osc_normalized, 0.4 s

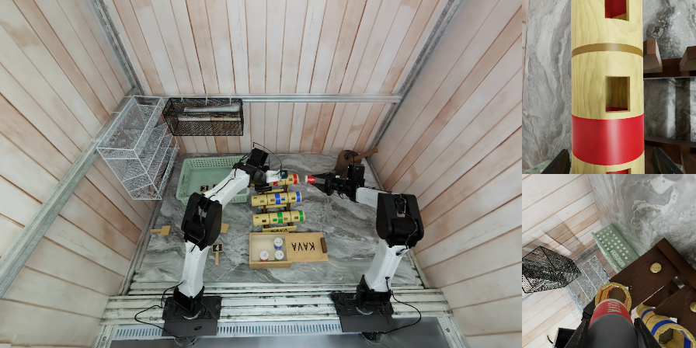R 475 -191 133, 48 83 -29, -59 6 -80, 34. L 475 15 126, 41 -42 -81, -91 -7 -42, 62. Camera -118 62 904, 63 -1 -77, -2 -100 0

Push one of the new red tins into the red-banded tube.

[0.036, 0.045, -0.017, -0.011, 0.009, 0.059, 0.50, 0.009, 0.011, 0.007, -0.023, 0.015, 0.001, 0.27]
